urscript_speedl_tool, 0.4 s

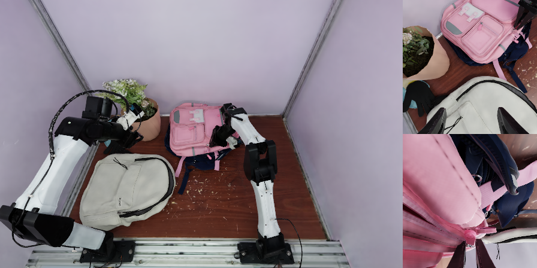R 43 777 581, -50 87 2, -9 -3 -100, 9. L -267 565 480, 34 76 56, 73 16 -66, 56. Camera 876, -1 77 64, 100 1 0

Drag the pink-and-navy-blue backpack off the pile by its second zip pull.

speedl(in_tool([0.103, 0.031, -0.066, -0.04, 0.39, -0.10]), a=5) # right
rq_move(255) # right
speedl(in_tool([0.000, 0.000, 0.000, 0.00, 0.00, 0.00]), a=5) # left
rq_move(88) # left
